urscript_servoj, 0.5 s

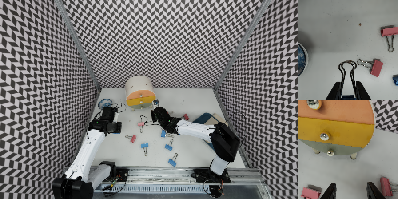R joints 51 102 67 4 28 13, 376 33 160, 82 29 -49, 36 -93 4, 43. L joints -6 60 54 -58 -2 -2, 244 284 160, 42 -2 -91, -6 -100 0, 20. Camera -103 64 880, 63 1 -78, 1 -100 -1
servoj([0.8945, 1.7828, 1.1614, 0.0652, 0.4838, 0.2278]) # right
rq_move(137) # right
servoj([-0.1073, 1.0486, 0.9372, -1.0105, -0.0274, -0.0415]) # left
rq_move(199) # left

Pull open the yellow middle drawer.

servoj([0.9776, 2.0693, 1.4025, 0.2266, 0.7053, 0.2779]) # right
rq_move(138) # right
servoj([-0.1073, 1.0486, 0.9372, -1.0105, -0.0177, -0.0188]) # left
rq_move(241) # left
